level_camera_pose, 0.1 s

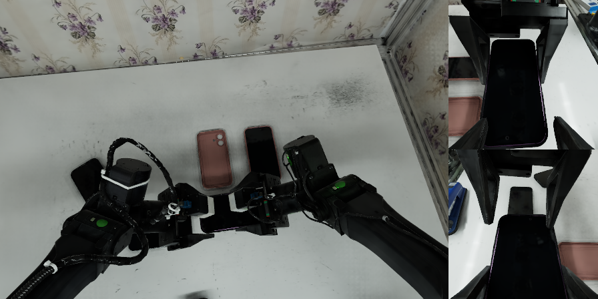R 28 656 129, -82 57 -9, -14 -6 99, 75. L -40 647 112, 83 55 9, 10 0 -99, 71. Camera 761, 0 93 37, 100 0 0
R507664282418557491486494599075 L490662278583555509510500401071

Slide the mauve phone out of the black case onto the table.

R509667283421560492488497599056 L489660279581557512513502401092
